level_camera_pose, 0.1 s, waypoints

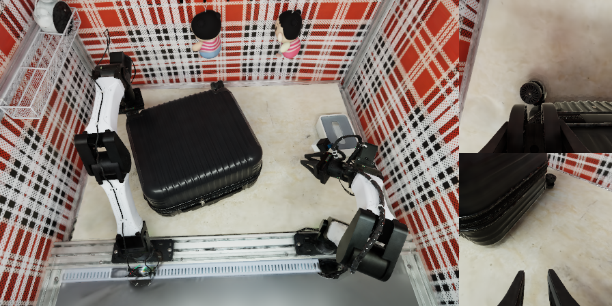R 261 791 432, -71 43 55, 62 2 78, 26. L -366 745 621, -19 94 27, 93 9 35, 44. Camera 930, 0 86 50, 100 1 0
R565698358429543555562502578026 L408686405481594527593509535044

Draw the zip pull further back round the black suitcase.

R565698358429543555562502578028 L418687410488594531597505523001
